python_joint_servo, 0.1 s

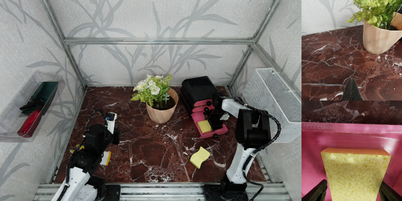R joints -2 114 78 -50 -1 71, 376 -318 35, 7 2 -100, -96 -26 -7, 80. L joints -15 36 28 -17 2 0, 264 224 208, 86 -28 -43, -30 -95 1, 0. Camera -131 57 882, 64 0 -77, 0 -100 0
right.servo_j([-0.040, 1.992, 1.359, -0.881, -0.014, 1.246])
right.gripper.move(0.080)
left.servo_j([-0.265, 0.636, 0.488, -0.301, 0.029, 0.001])
left.gripper.move(0.000)

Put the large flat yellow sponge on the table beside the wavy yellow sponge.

right.servo_j([-0.041, 1.992, 1.336, -0.861, -0.022, 1.261])
right.gripper.move(0.081)
